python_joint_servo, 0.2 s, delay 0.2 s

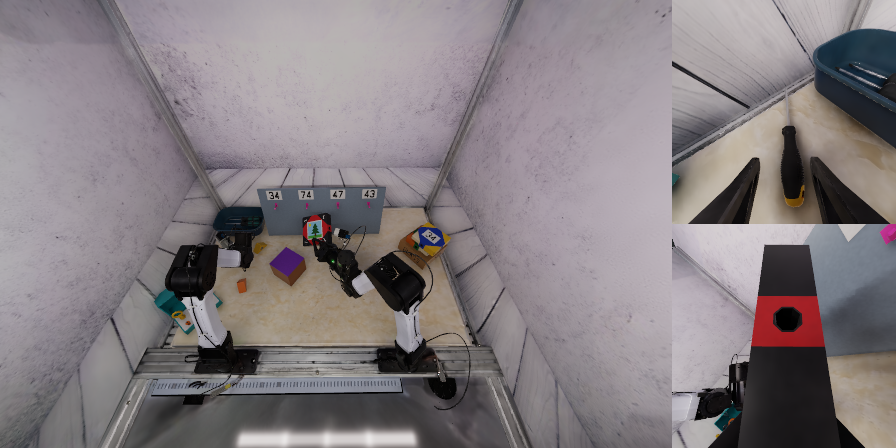R joints 39 112 42 71 -1 49, 392 9 178, 77 63 4, 45 -50 -74, 30. L joints 0 114 54 10 -47 -35, 424 431 49, 45 73 -51, 82 -57 -9, 50. Camera -142 -67 893, 66 0 -75, 0 -100 0
right.servo_j([0.673, 1.954, 0.740, 1.238, -0.025, 0.849])
right.gripper.move(0.030)
left.servo_j([0.007, 1.989, 0.941, 0.170, -0.825, -0.612])
left.gripper.move(0.050)

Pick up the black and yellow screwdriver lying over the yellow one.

right.servo_j([0.653, 2.004, 0.709, 1.257, 0.014, 0.802])
right.gripper.move(0.000)
left.servo_j([-0.014, 1.944, 0.889, 0.318, -0.902, -0.603])
